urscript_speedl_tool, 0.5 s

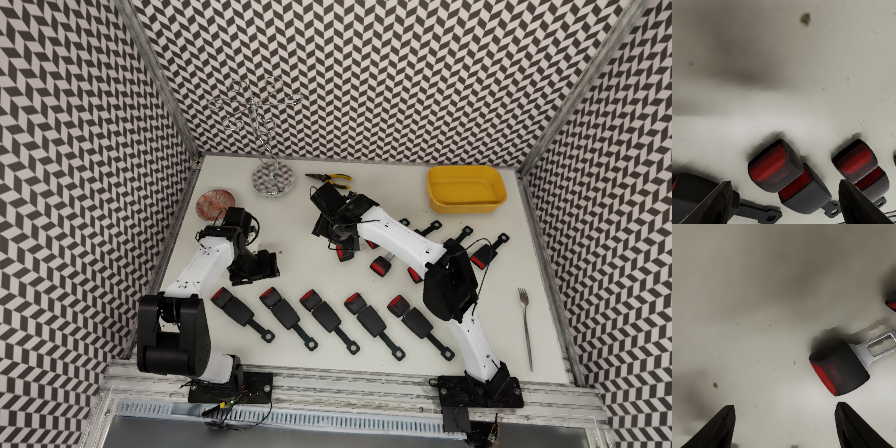R -7 873 498, -19 93 31, 91 29 -31, 72. L -192 891 385, 25 97 7, 96 -26 12, 72. Camera 971, 0 85 53, 100 0 0

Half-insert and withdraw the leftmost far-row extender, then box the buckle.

speedl(in_tool([0.084, 0.056, -0.005, -0.11, -0.12, 0.42]), a=5) # right
rq_move(63) # right
speedl(in_tool([0.020, 0.067, 0.023, -0.12, 0.08, 0.43]), a=5) # left
rq_move(63) # left
